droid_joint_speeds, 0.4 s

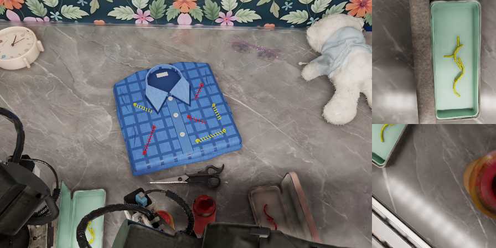R joints 78 88 66 -43 7 43, 97 40 120, 19 36 -91, 57 -80 -19, 14. L joints -39 47 46 -72 -9 -41, 139 224 140, 33 -6 -94, 3 -100 8, 14. Camera 1 -3 702, 52 -1 -85, 0 -100 1

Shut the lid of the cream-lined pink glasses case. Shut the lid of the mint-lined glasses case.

[-0.40, -0.91, -0.55, -0.48, 0.03, -0.08, 0.85, -0.16, 0.08, -0.04, 0.05, -0.01, -0.02, 0.85]
